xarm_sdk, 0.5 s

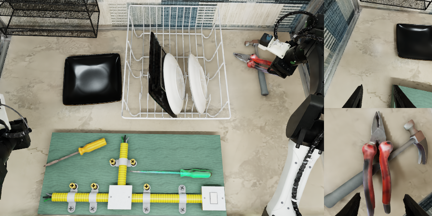R 552 -437 69, 36 16 -92, 79 -58 21, 64. L 296 364 175, 74 13 -66, 17 -99 1, 44. Camera 14 -6 881, 42 -3 -91, -3 -100 2
right.set_servo_cartesian([551.9, -437.4, 69.2, 167.3, -19.6, 58.3])
right.set_gripper_position(584)
left.set_servo_cartesian([296.4, 364.3, 175.2, 179.3, -49.1, 10.4])
left.set_gripper_position(398)

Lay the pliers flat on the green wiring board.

right.set_servo_cartesian([556.5, -432.3, 36.6, 168.4, -18.9, 58.1])
right.set_gripper_position(586)
left.set_servo_cartesian([296.3, 364.2, 175.0, 179.4, -49.1, 10.4])
left.set_gripper_position(405)
